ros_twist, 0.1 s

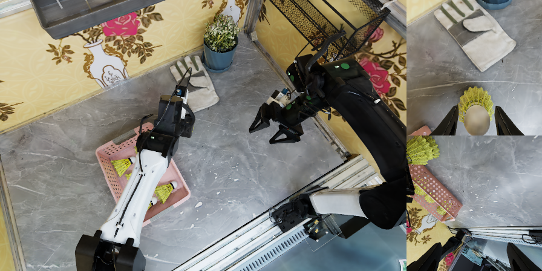R 250 -258 193, 4 58 -81, -62 -62 -48, 77. L 447 -89 112, 49 -43 -75, -66 -75 0, 45. Camera 155 -3 754, 29 -17 -94, -48 -88 1

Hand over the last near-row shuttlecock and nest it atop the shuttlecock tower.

right_twist: {linear: {x: 0.000, y: 0.000, z: 0.000}, angular: {x: 0.00, y: 0.00, z: 0.00}}
right_gripper: {position: 0.077}
left_twist: {linear: {x: -0.109, y: 0.134, z: 0.091}, angular: {x: 0.04, y: 0.04, z: 0.03}}
left_gripper: {position: 0.045}
